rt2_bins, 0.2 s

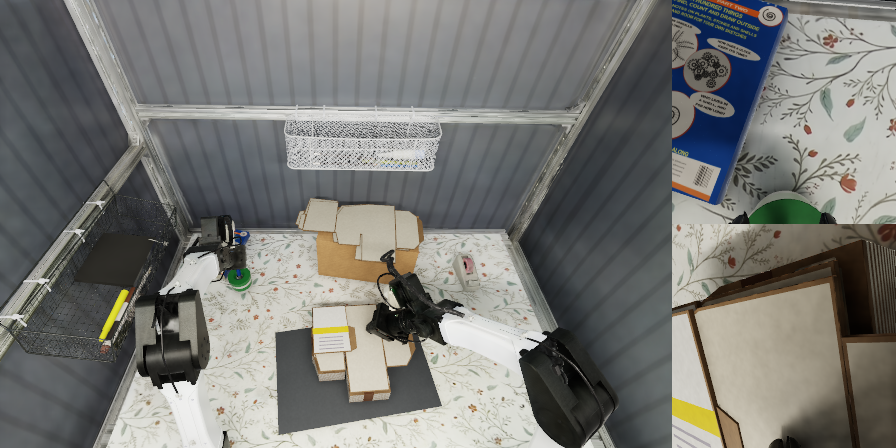R 329 -9 85, 24 58 -78, -10 -78 -61, 0. L 518 390 113, 61 6 -79, 12 -99 2, 31. Camera -84 62 902, 69 3 -72, 4 -100 0

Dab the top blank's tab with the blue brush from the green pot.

0 128 128 128 128 128 128 255 128 129 128 128 128 128 171
